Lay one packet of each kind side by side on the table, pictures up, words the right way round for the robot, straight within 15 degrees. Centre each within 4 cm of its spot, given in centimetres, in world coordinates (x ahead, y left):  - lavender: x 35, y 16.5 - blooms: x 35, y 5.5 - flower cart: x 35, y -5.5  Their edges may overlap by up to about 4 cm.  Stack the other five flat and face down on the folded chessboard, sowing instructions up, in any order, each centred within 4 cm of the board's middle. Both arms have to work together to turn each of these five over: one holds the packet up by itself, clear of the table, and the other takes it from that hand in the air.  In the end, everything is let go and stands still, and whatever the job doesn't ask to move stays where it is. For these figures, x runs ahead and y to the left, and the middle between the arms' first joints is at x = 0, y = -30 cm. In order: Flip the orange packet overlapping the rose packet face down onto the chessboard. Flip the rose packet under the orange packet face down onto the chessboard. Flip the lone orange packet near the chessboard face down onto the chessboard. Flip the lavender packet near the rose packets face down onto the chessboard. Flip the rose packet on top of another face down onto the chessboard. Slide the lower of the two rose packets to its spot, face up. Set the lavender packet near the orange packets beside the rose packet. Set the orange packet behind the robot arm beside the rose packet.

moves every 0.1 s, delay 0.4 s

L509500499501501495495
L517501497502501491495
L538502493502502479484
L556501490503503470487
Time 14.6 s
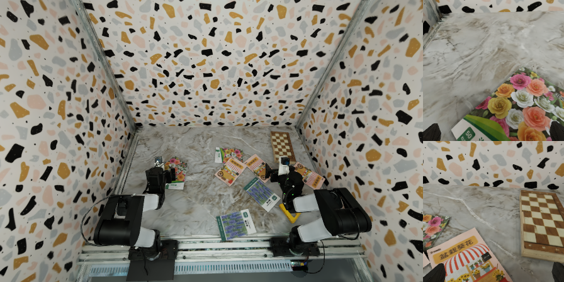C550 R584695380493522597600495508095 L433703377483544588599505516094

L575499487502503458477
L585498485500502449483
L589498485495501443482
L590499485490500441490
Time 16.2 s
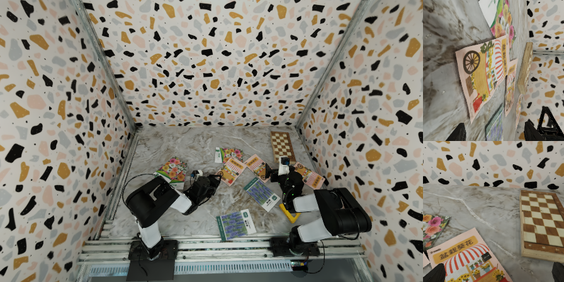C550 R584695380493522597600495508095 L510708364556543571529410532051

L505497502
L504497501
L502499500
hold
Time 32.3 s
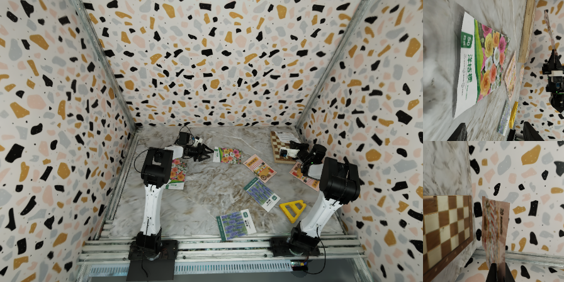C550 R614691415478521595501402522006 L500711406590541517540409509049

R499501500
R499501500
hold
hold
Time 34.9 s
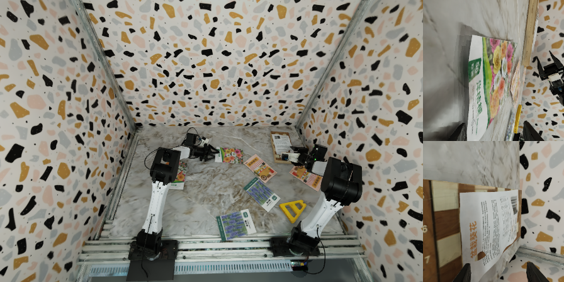C550 R618703406477550583505415553050 L509719411591539514539408506039

R422465475513475500509 L504493501
R409469474516470501511 L499489505
R405469475519469502507 L494485508
R405467476522469503506 L486472511
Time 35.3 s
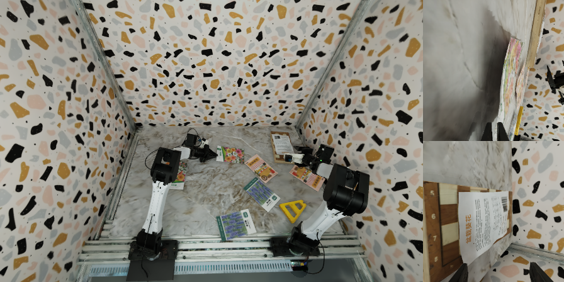C550 R609693400468546583498412548062 L509721410590541513540409509002

R406465477523469504500 L481461514503502499500
R415464478522473505500 L480442509503504497500
R425464480520476507500 L483427501504507494500
R446470484516483506500 L495414483504512489500
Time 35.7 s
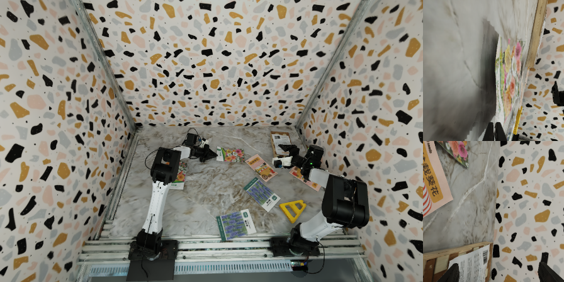C550 R583687394445534576488406533072 L509720411590542512541409511002

R462477487512488506500 L504402471505515486500
R481488491507494504500 L510402465505517484500
R491496494502497503500 L510407464505517483500
R496502495 L509426469504514485500
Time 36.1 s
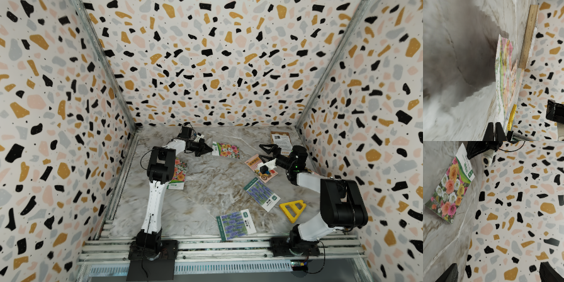C550 R557678389424517562486402511073 L501709414591540511539409511002

R497504495 L508442472502511488500
R497505495 L507458480502508491500
R497505495 L506465486504506493500
R497505496 L505467491505505494500
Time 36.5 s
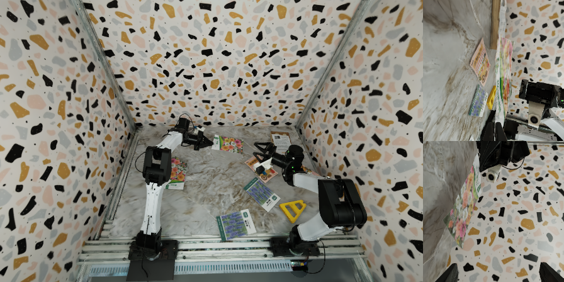C550 R553674388421511560488401503073 L503687407596528500528404505002

R498503497 L504469493506504495500
L504470494506503496500
L504474494506503496500
L503477495505502497500
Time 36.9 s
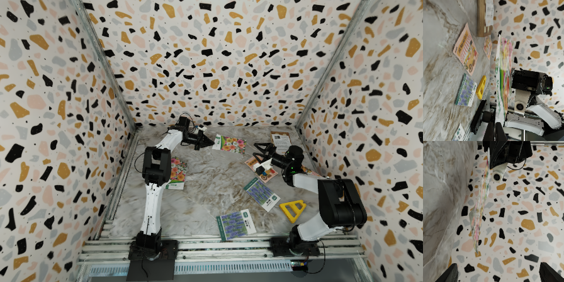C550 R553674387420511559489401504073 L504684404597524495525403507002

L503480496505502497500
L501486498503501498500
L500494500
hold
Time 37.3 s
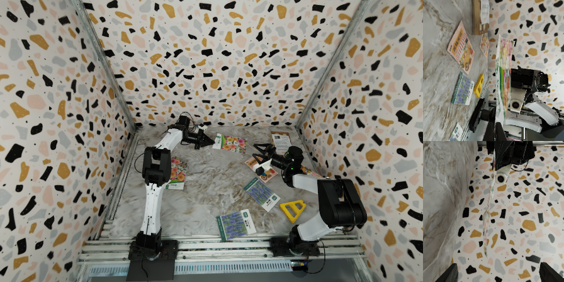C550 R552675386420511559490401505073 L504680403597523494523403504002

L500504501
L500505501
L500505501
L500504501
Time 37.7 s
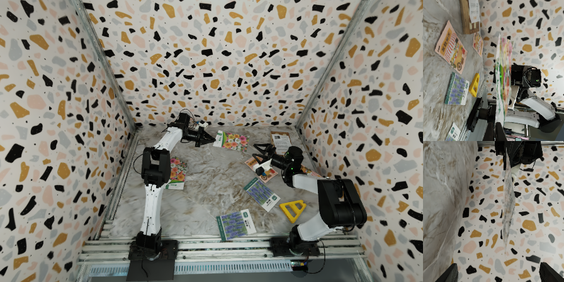C550 R552675386420511559490401505073 L505675402598521493521402500002

L500504501
L500504501
L500504501
L500504501
L500504501
R494498508500499498500 L500504501
R489496515500497497500 L500504501
R480496523500497496488 L499504500
R477496527501499497488 L500504500
R478500523501500497473 L500504500
